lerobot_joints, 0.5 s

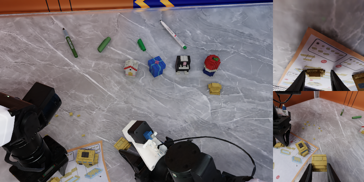R joints 56 91 27 39 5 3, 239 19 86, 58 70 -42, 77 -64 0, 26. L joints -22 92 49 -52 13 -71, 195 188 19, -17 -16 -97, 77 -64 -3, 45. Camera -13 17 703, 54 -2 -84, -1 -100 2
{"right_j1.pos": 55.9, "right_j2.pos": 91.1, "right_j3.pos": 26.6, "right_j4.pos": 39.2, "right_j5.pos": 4.8, "right_j6.pos": 2.8, "right_grip.pos": 28, "left_j1.pos": -22.5, "left_j2.pos": 91.8, "left_j3.pos": 48.6, "left_j4.pos": -52.0, "left_j5.pos": 12.7, "left_j6.pos": -71.4, "left_grip.pos": 49}

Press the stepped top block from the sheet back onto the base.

{"right_j1.pos": 55.9, "right_j2.pos": 91.1, "right_j3.pos": 26.6, "right_j4.pos": 39.2, "right_j5.pos": 4.8, "right_j6.pos": 2.8, "right_grip.pos": 0, "left_j1.pos": -22.5, "left_j2.pos": 90.9, "left_j3.pos": 49.4, "left_j4.pos": -53.3, "left_j5.pos": 12.5, "left_j6.pos": -71.4, "left_grip.pos": 50}
